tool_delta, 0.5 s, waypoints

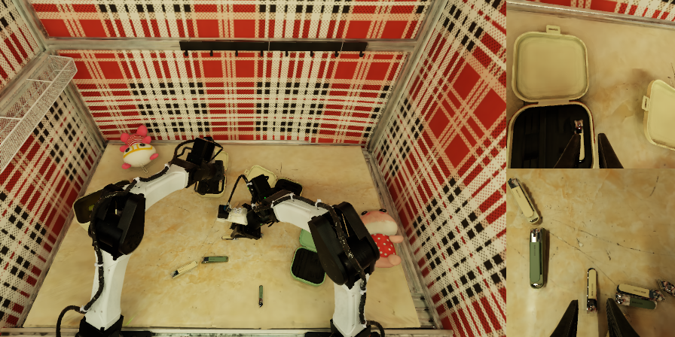R -52 830 436, -64 77 0, -1 -1 100, 26. L -121 798 659, 27 74 61, 96 -25 -12, 15. Camera 883, 1 76 64, 100 -1 0

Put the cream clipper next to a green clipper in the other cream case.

R491499511503499501501 L500500500500500500499
